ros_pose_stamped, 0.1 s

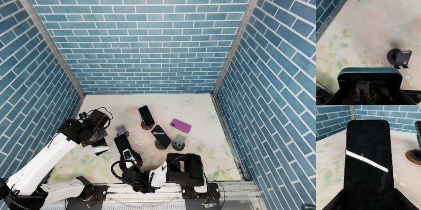R 172 97 86, 85 46 -27, 48 -88 0, 71. L 228 250 232, 44 27 -86, 52 -86 -1, 71. Camera -124 -76 884, 65 -1 -76, -2 -100 -1
right_pose: {position: {x: 0.1724, y: 0.0966, z: 0.0857}, orientation: {x: -0.771, y: -0.199, z: -0.587, w: 0.149}}
right_gripper: {position: 0.0713}
left_pose: {position: {x: 0.2281, y: 0.2500, z: 0.2323}, orientation: {x: -0.928, y: -0.258, z: -0.258, w: 0.076}}
left_gripper: {position: 0.0711}

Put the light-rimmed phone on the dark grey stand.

right_pose: {position: {x: 0.1724, y: 0.0965, z: 0.0837}, orientation: {x: -0.771, y: -0.202, z: -0.586, w: 0.144}}
right_gripper: {position: 0.0605}
left_pose: {position: {x: 0.2284, y: 0.2497, z: 0.2324}, orientation: {x: -0.928, y: -0.258, z: -0.258, w: 0.075}}
left_gripper: {position: 0.0608}
